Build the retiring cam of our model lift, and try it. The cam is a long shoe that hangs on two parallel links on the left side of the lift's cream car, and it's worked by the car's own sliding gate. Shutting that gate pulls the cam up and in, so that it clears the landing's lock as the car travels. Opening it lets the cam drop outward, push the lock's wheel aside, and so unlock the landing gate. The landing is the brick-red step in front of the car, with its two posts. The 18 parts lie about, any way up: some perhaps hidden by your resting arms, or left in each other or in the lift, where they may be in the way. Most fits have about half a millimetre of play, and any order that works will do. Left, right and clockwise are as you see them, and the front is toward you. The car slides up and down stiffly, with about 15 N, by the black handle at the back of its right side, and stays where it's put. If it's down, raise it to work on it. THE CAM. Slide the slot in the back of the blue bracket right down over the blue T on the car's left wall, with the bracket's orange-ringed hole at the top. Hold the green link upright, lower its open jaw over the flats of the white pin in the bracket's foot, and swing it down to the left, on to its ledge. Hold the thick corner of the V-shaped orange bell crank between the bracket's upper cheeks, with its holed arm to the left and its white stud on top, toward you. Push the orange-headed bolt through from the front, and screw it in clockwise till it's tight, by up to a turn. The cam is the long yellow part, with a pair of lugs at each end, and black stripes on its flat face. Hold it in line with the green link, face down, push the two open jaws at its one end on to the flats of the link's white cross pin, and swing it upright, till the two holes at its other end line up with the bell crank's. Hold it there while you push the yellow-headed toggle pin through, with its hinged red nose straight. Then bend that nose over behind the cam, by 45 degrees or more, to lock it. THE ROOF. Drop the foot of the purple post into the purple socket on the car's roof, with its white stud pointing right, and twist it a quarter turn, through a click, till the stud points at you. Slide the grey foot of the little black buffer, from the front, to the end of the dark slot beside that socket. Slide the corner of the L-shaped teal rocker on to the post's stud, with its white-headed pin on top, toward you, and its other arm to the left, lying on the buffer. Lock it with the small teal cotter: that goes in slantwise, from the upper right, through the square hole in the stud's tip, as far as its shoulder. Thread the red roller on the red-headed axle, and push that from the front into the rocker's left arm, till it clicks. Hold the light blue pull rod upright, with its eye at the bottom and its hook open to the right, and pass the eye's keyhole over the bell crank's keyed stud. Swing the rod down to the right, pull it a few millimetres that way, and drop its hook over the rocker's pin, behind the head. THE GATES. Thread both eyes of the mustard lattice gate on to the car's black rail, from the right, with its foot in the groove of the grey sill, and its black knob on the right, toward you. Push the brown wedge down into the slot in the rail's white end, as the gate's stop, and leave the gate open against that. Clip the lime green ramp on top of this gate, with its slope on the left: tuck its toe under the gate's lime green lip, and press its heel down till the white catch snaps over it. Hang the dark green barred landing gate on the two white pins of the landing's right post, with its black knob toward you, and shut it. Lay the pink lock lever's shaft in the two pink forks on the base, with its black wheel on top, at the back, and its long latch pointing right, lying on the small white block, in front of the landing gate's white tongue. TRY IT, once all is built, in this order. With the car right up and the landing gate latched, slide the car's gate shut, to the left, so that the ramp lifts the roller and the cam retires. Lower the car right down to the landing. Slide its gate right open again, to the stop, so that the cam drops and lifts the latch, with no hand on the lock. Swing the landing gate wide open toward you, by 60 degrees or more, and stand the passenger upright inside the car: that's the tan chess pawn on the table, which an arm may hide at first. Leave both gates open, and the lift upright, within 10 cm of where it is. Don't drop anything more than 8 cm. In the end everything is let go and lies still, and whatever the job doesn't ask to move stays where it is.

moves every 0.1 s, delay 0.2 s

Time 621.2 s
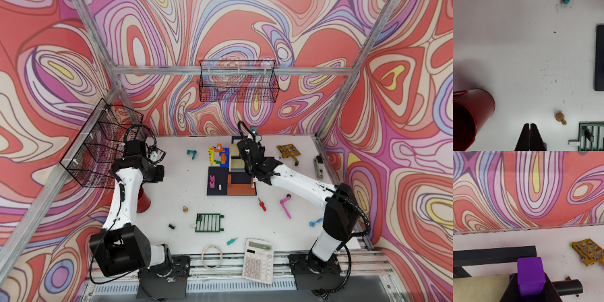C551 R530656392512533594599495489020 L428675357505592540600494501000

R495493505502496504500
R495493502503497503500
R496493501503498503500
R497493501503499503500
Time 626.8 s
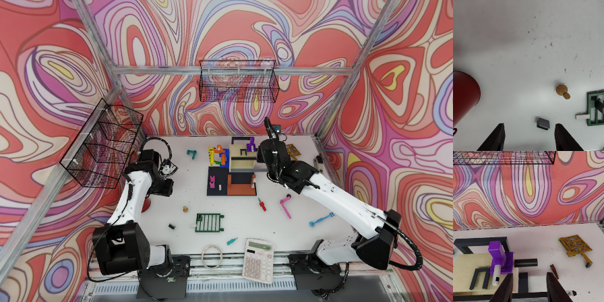C551 R546639375504538592600501495031 L435690344504599516598499481047

R537523498480492496500 L507530465482514507500
R526524500482492497500 L505526470484512507500
R524525499481492498500 L504526469484512507500
R525522498481493499500 L504525469484512507500
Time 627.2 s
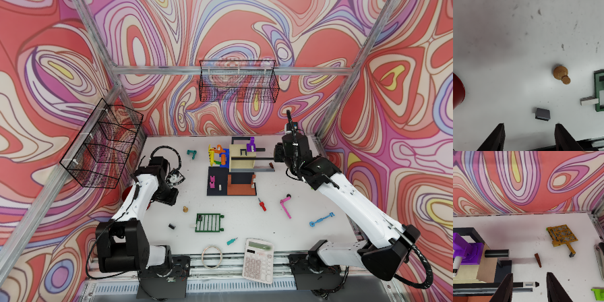C551 R561643375503552585600498497031 L438699336501600501595500468047

R525518498483494500500 L504524470485512506500
R529519494483496500500 L502522473486511506500
R529523490482497500500 L501519475487509505500
R532524487481498500500 L501519477488509505500
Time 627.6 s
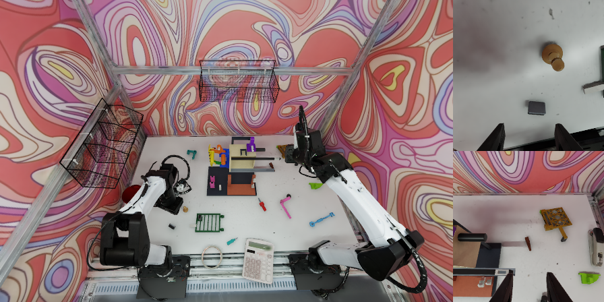C551 R571648374500565576600499500031 L441706329496599488591499458047

R522516491487498500500 L500513482491507504500
R519518488487498501500 L498507488494505504500
R520522486486498501500 L497502493497503503500
R526527482484499501500 L496501494497502503500
